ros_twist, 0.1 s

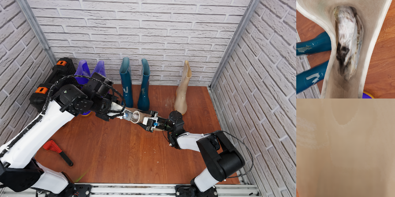R 299 -17 225, 27 96 4, 77 -24 59, 53. L 275 70 320, 41 -40 -82, -76 34 -55, 31. Camera -111 -42 868, 64 -3 -77, 0 -100 4

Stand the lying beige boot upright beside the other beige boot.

right_twist: {linear: {x: 0.000, y: 0.000, z: 0.000}, angular: {x: 0.02, y: -0.02, z: 0.02}}
right_gripper: {position: 0.013}
left_twist: {linear: {x: 0.001, y: 0.006, z: 0.000}, angular: {x: 0.02, y: 0.05, z: -0.01}}
left_gripper: {position: 0.000}
